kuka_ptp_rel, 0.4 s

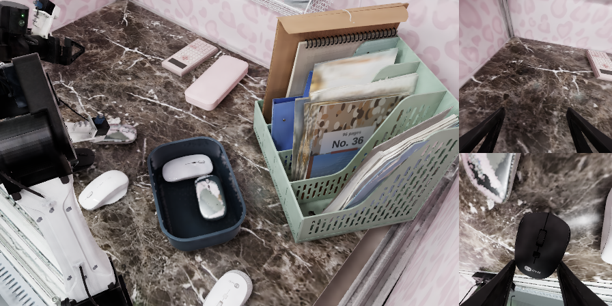R joints 67 107 71 -41 -3 86, 145 54 43, 3 24 -97, -32 -92 -24, 58. L joints 5 89 26 34 -6 -8, 389 354 76, 86 17 -48, 23 -97 7, 89. Camera -39 -567 691, 51 41 -75, 64 -77 1

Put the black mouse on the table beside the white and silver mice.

R: PTP_REL {A1 0.01, A2 0.34, A3 -0.39, A4 0.72, A5 -0.04, A6 0.01}
R: GRIP(46.9)
